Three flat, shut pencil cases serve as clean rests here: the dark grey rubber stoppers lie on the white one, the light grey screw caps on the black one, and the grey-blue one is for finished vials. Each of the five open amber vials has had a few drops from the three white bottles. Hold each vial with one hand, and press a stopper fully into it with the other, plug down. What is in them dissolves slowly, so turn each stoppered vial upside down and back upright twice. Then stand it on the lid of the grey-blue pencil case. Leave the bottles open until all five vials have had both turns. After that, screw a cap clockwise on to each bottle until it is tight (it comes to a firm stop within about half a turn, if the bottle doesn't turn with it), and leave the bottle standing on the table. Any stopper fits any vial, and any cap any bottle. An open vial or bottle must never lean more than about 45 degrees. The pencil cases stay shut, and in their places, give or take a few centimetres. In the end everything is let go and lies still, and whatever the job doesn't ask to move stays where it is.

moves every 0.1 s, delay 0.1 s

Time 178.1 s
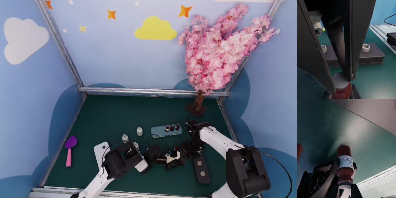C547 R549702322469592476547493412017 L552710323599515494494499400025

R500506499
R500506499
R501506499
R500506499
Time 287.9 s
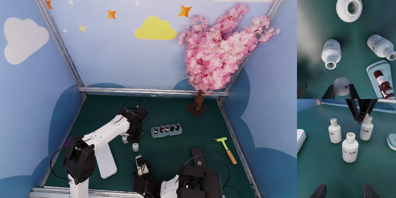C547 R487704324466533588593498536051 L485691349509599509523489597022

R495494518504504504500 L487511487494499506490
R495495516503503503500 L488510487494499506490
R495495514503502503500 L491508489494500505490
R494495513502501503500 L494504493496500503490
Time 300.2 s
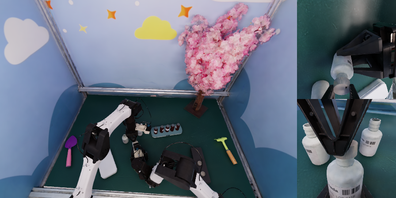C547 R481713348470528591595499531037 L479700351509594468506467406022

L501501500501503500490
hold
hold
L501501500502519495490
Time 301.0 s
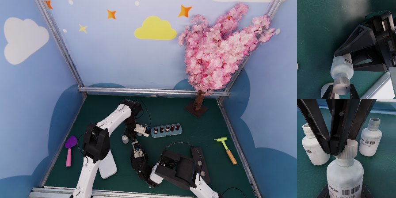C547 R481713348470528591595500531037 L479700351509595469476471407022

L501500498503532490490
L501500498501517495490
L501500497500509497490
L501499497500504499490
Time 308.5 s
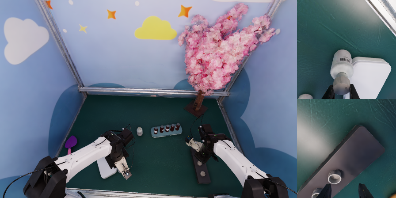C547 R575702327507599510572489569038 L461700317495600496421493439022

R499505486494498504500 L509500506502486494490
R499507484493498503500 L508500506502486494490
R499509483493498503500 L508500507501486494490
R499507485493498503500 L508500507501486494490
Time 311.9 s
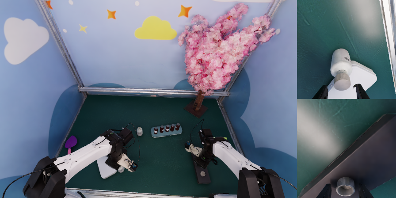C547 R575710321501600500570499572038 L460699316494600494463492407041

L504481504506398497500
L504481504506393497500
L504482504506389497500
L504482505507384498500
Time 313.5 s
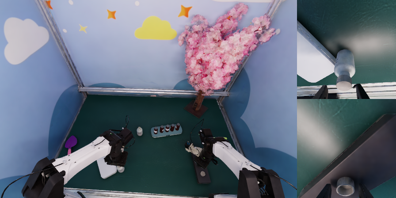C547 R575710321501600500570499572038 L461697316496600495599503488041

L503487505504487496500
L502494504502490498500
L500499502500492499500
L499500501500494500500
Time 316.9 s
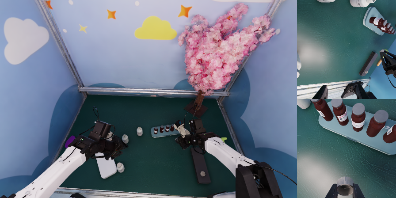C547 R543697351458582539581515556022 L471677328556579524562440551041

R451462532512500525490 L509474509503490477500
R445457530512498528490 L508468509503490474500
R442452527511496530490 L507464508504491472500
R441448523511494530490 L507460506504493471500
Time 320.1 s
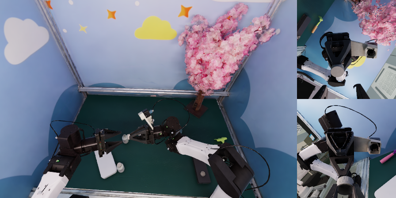C547 R478642327404491475475562574022 L472639326594512533490419558041

R489490496504499505490
R492491498503500504490
R493491500503500504490
R494491502503501504490
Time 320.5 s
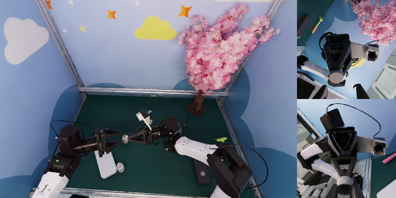C547 R477642326404490473473562574022 L472639326594512533490419558041

R494491502503501504490
R494492502503501504490
R494492502503501504490
R495493502503501504490
R497495502502501503490
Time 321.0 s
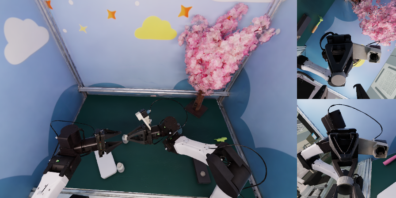C547 R476641326405489472471560575022 L472639326594512533490419558041

R499497502
R500498502
hold
hold
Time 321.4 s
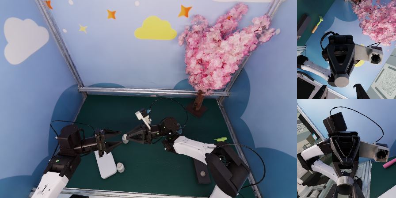C547 R476640326405488473471558576022 L472639326594512533490419558041

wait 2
L503500501500501500500
L506500502499502500500
L508500503499503500500
L509498503499504500500
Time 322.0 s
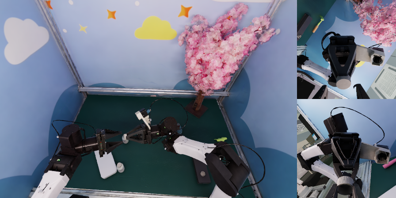C547 R476640326404488473471558576022 L473641326594514531491421561041

L508495503501503500500
L506491501502502500500
L504488500504501500500
L503487500504501500500
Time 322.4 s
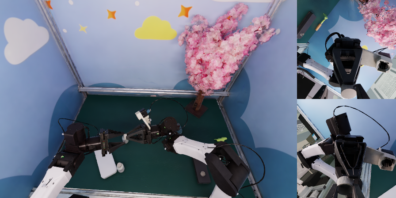C547 R476640326404488473471559576022 L475643327595515528493423564042

L501488501504500500500
L501489501504500500500
L501490501504500500500
L501491501503500500500
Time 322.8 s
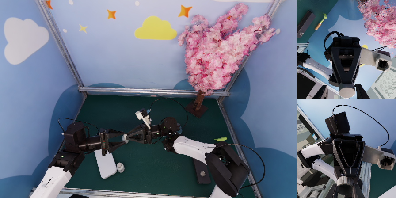C547 R476640326404488473471559576022 L475642326595515528493422563042

L501494500
L500497500
hold
hold
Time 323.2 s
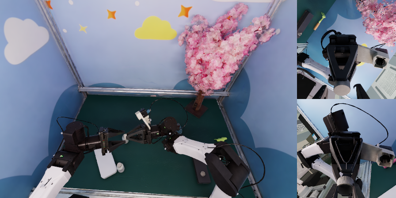C547 R476640326404488473471559576022 L476640327595514528493421561042

L500500500501500500460
L500500500501500500460
L500500500501500500479
L500500500501500500479
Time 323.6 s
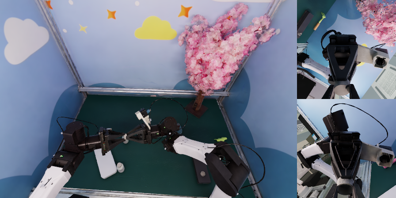C547 R476640326404488473471559576022 L476640327595514528493421561022

L500500500501500500479
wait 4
R500500499500500500531
R500500499500500500531
R500500500500500500525
hold
L500502499
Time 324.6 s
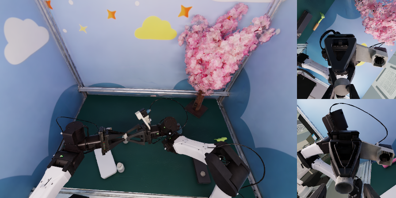C547 R476640326404488473471559575051 L476639327595513529493420560022

L500502499
R514502505500501501500 L494500499
R527505511 L488498499
R533506512500502501500 L486496498
R523508513500506503500 L480487503497501500490
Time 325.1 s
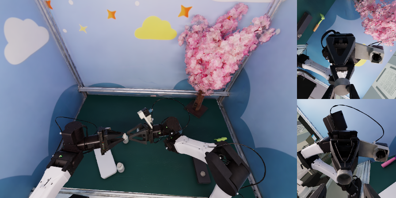C547 R479641329404487475473560575051 L474640327594514530493420560022

R507508511500509504500 L476477507497502500490
R489512512501516505500 L479483517491500502490
R477518519500522505500 L486498522484498503490
R470527522500526502500 L495516523478496505490
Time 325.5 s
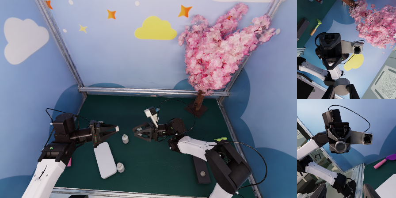C547 R482643334402485485479560577051 L466633334593516534492421560022

R470532526501529499500 L499526526475493507490
R475536527502531496500 L500531527474490510490
R479540527503532493500 L501533527474489512490
R483546525504531490500 L499535526474487514490
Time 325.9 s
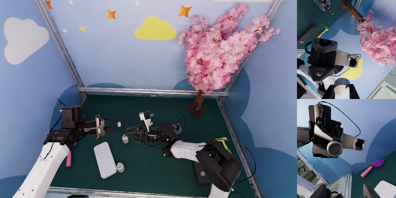C547 R471652340402485512501559580051 L467641344588533534495435576022

R487549523505530487500 L498537525474487515490
R492550520506529484500 L497539523473487516490
R495550518507527483500 L496541521473486516490
R499550514508526481500 L495543517474486518490
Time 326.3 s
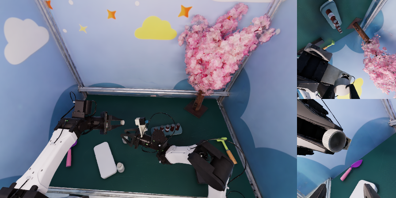C547 R467663344406495533525555579051 L468649351579551534496449586022

R502551512508525480500 L494544513475487519490
R506550509509523478500 L492543510476487520490
R509548507509522477500 L491543508476487521490
R513547505510520476500 L490543505477488522490
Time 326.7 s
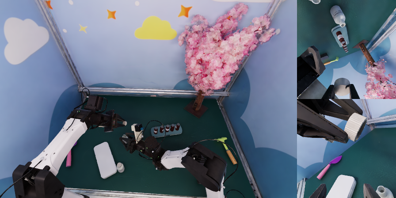C547 R466677346417510555554541574051 L469662357562573529496466594022

R515546503510519476500 L489543503478488523490
R517545501510518475500 L487543500479489524490
R519543500510517475500 L486541498479489526490
R518541500510515476500 L485539496480490527490
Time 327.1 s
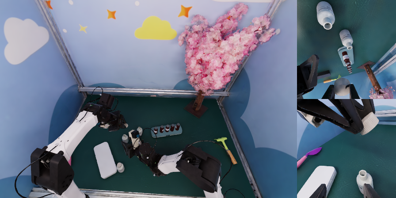C547 R468687346429521567570524567051 L468672360545587523496477597022

R518541501509514478500 L484537495481491528490
R513541505507510483500 L482535491483492526490
R508537507505507488500 L482531490485493523490
R502528509504505493500 L482526488487493520490
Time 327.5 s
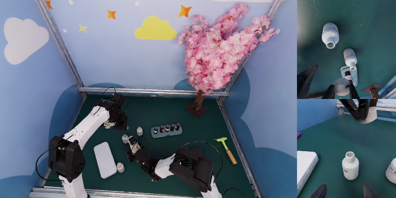C547 R471700346442530576580505560051 L467682362522596515496486599022

R498511507504503499500 L485518489489494515490
R497497506505502502500 L488517490491495512490
R499491504504501503500 L489517490492496509490
R499492503504501503500 L491518490492496508490
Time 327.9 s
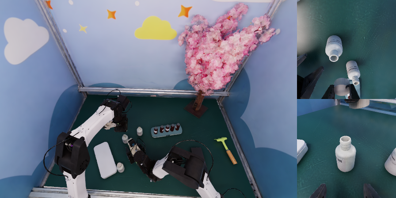C547 R471707347445533577582499558051 L465686362511599511495489599022

R500494502503501503500 L492519490492496507490
R500494502503501503500 L492521489492497506490
R500497501 L493523489492497506490
L493522490492497506490
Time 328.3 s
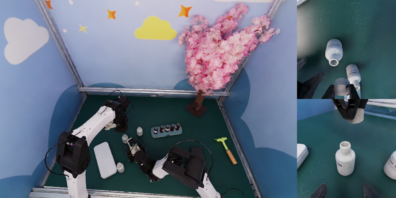C547 R471705348445529578582500557051 L464689362507599511494490599022

L494519491493497505490
L494517491493497505490
L494514490493497504490
R501502499 L494512490493497504490
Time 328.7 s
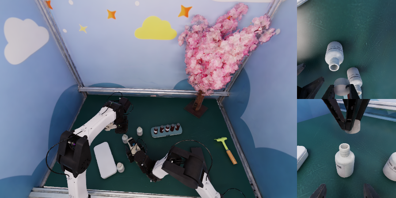C547 R471705348445528579582500557051 L464691362506599511494490599022

R501502499 L494513490492497504490
R501502499 L494513489492497504490
R501502499 L494511489493497504490
R501502499 L495505491495498503490
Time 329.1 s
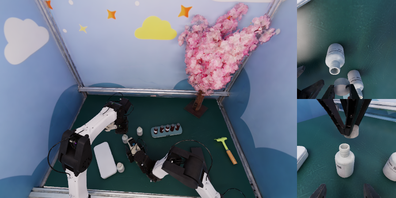C547 R471705348445528579582500557051 L464693362504600508493492599022

R501502499 L497501493497499502490
R501502499 L499500496
hold
hold
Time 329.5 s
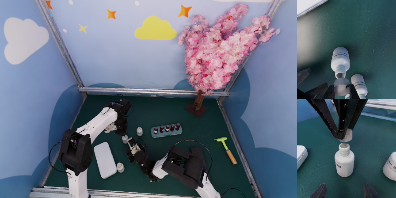C547 R471705348445528579582500557051 L463694360502600505492495600022

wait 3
L500501501
L500503501499500500490
L500505501
L500506501
L500505501499500500490
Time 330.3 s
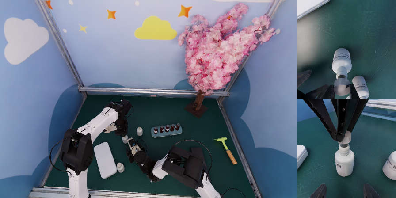C547 R471705348445529579582500557051 L462695359501600503492497600022

L500505501499500500490
L500506501
L500506501499500500490
L500505502499500500490
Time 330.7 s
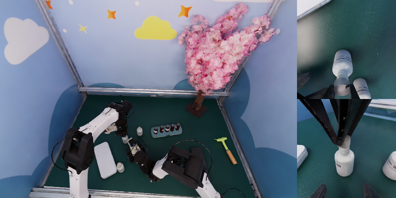C547 R471705348445529579582500557051 L462697359500600501492499600022

L500506502
L500507502498500500490
L500507502
L500506502
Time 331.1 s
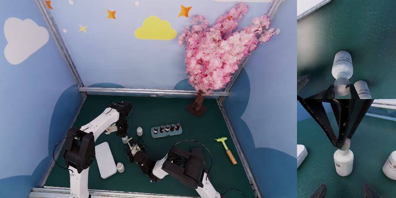C547 R472705348446529579582500557051 L462698359500600500492500600022

L500506501
L500506501
L500506501
L500506501
L500506501
L500506501
L501506501
L501506501
L501506500
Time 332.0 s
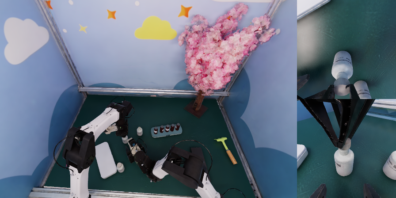C547 R471705348445529579582500557051 L462698359500600500492500600022

L501506500
L501505500
L501505500
R495502505 L501505497495501498490
R491505510 L501504494491502496490
R486507514 L499504495489502494490
R484509516 L497503497488502492490
